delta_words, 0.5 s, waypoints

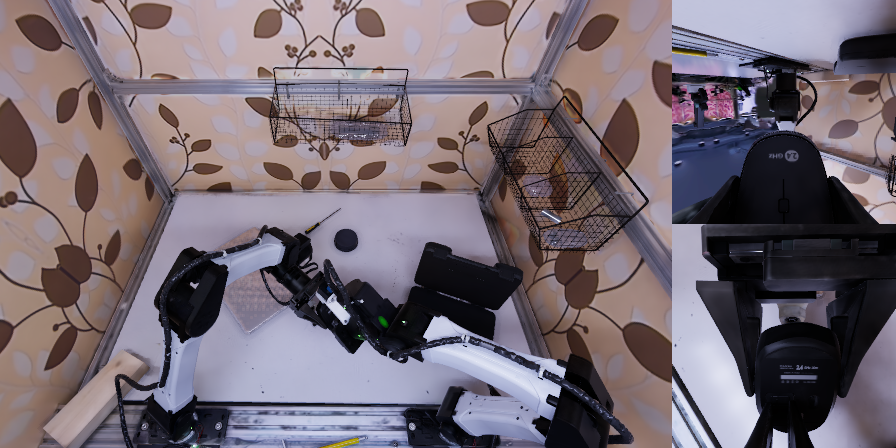R -3 738 313, -49 78 39, 64 2 77, 8. L -19 751 340, 74 28 -61, 63 -1 77, 58. Camera 893, -1 77 63, 100 1 0

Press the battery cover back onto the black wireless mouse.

R right 4 down 14 tipnear 1 cw 1 tipright 2 close 1 L up 2 away 1 tipright 1 close 41
